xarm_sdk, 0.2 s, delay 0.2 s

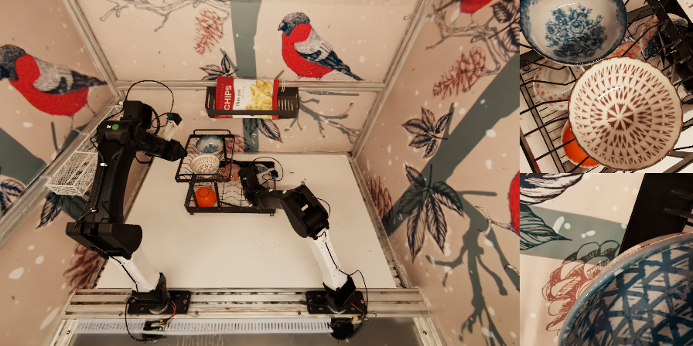R 535 -11 102, 95 -6 -29, -30 -26 -92, 46. L 396 235 343, 51 -38 -77, -46 -88 13, 18. Camera -139 -32 861, 65 -1 -76, 0 -100 1
right.set_servo_cartesian([534.6, -11.1, 101.8, -107.6, -15.5, -88.5])
right.set_gripper_position(417)
left.set_servo_cartesian([395.7, 234.6, 343.4, 170.5, -38.6, -21.7])
left.set_gripper_position(164)

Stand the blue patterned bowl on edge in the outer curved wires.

right.set_servo_cartesian([495.6, -15.6, 132.1, -105.8, -14.5, -89.6])
right.set_gripper_position(422)
left.set_servo_cartesian([395.8, 234.6, 343.4, 170.5, -38.6, -21.8])
left.set_gripper_position(163)
